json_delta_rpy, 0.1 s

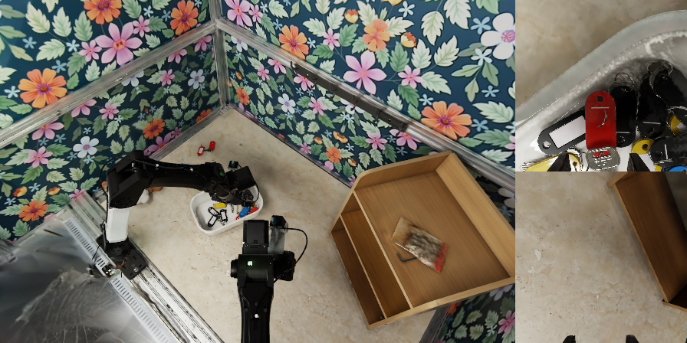R 292 -155 214, 55 -17 -82, 38 -82 43, 33. L 388 172 48, 30 20 -93, 53 -85 -2, 34. Camera 60 -259 1010, 41 37 -83, 67 -74 0

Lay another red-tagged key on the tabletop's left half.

{"right": {"grip": 0.37}, "left": {"position": {"x": 1.0, "y": 0.7, "z": -2.5}, "grip": 0.36}}
